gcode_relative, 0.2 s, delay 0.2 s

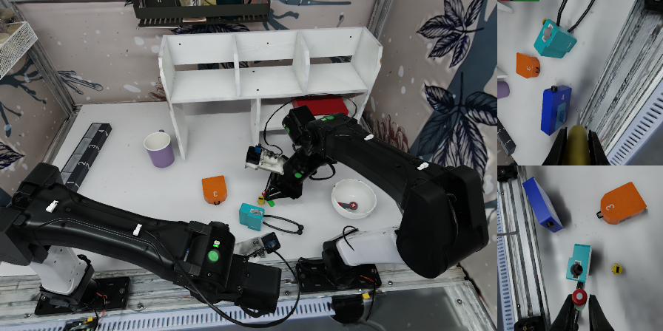R 168 -149 137, -1 54 -84, 96 -24 -17, 13. L 13 -33 137, 53 -7 -85, -81 -35 -48, 19. Camera -227 -69 712, 65 -5 -76, -8 -100 -1

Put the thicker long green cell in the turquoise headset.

T1 G91 G1 X-2.4 Y2.0 Z-1.0 A4.6 B-1.6 C1.3 S0.0
T2 G91 G1 X0.0 Y0.0 Z0.0 A0.0 B0.0 C0.0 S0.0
